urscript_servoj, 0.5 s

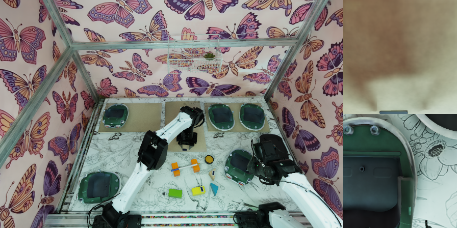R joints 9 52 35 -51 13 39, 200 -310 98, 39 -16 -90, -52 -85 -7, 44. L joints -40 151 139 -86 5 -30, 356 -5 26, -14 2 -99, -16 -99 0, 37. Camera -116 61 883, 63 1 -77, -1 -100 -2
servoj([0.1564, 0.9028, 0.6155, -0.8968, 0.2244, 0.6732]) # right
rq_move(138) # right
servoj([-0.6941, 2.6280, 2.4272, -1.5000, 0.0787, -0.5236]) # left
rq_move(155) # left

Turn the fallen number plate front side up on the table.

servoj([0.1813, 0.8889, 0.6087, -0.8903, 0.2914, 0.7389]) # right
rq_move(137) # right
servoj([-0.6780, 2.6759, 2.4668, -1.5469, 0.0995, -0.5012]) # left
rq_move(154) # left
